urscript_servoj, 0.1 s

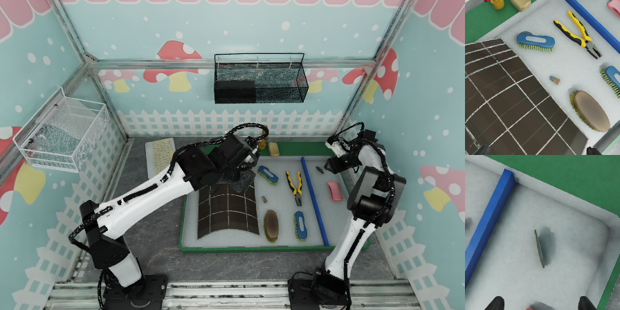R joints -23 123 101 -48 -23 -47, 477 -445 100, 44 21 -88, 45 -89 1, 54. L joints -56 97 106 -59 -10 -12, 274 -37 299, 50 -40 -77, -63 -78 0, 64. Camera -126 -7 878, 64 0 -77, 2 -100 2
servoj([-0.4029, 2.1537, 1.7710, -0.8440, -0.3950, -0.8214]) # right
rq_move(108) # right
servoj([-0.9786, 1.6948, 1.8421, -1.0360, -0.1817, -0.2083]) # left
rq_move(78) # left

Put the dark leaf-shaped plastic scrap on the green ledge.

servoj([-0.3967, 2.2795, 1.8603, -0.8713, -0.4363, -0.9652]) # right
rq_move(139) # right
